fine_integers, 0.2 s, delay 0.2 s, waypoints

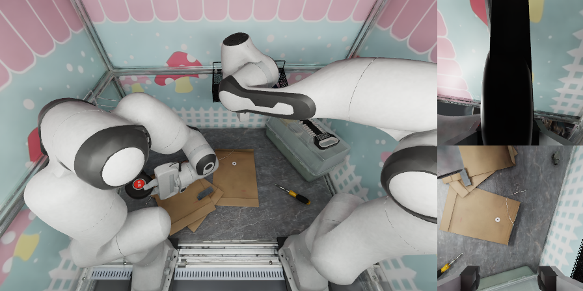R 447 -36 419, 19 -10 -98, 96 24 16, 51. L 156 292 289, -55 82 18, -2 20 -98, 26. Camera -127 37 887, 63 0 -78, 0 -100 -1
44668,-3646,41909,18205,22988,617,5066,15614,29199,28912,-13258,-4675,4122,2598

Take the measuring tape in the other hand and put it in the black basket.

44499,2586,42666,16083,26978,108,5025,20832,24323,30537,-13864,-2168,1296,0
